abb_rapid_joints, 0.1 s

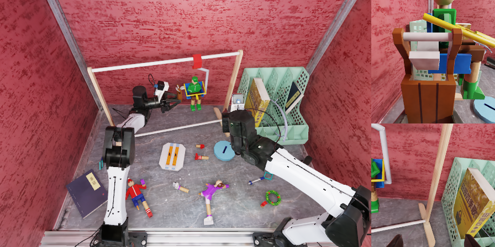R joints 41 81 71 -10 45 4, 390 -126 345, 97 -11 -23, -7 -98 17, 57. L joints -4 139 108 36 71 -5, 575 99 229, 24 -97 1, -97 -24 2, 37. Camera -119 73 890, 63 -1 -77, 0 -100 2
T_ROB_R: MoveAbsJ [41.4,80.7,71.1,-9.6,45.0,4.2], vmax, fine, tool0;
T_ROB_R: g_MoveTo 57.4;
T_ROB_L: MoveAbsJ [-4.3,139.4,107.7,35.7,71.1,-5.2], vmax, fine, tool0;
T_ROB_L: g_MoveTo 36.8;

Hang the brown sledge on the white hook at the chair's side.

T_ROB_L: MoveAbsJ [-4.6,140.3,107.3,37.0,70.8,-5.3], vmax, fine, tool0;
T_ROB_L: g_MoveTo 0.0;
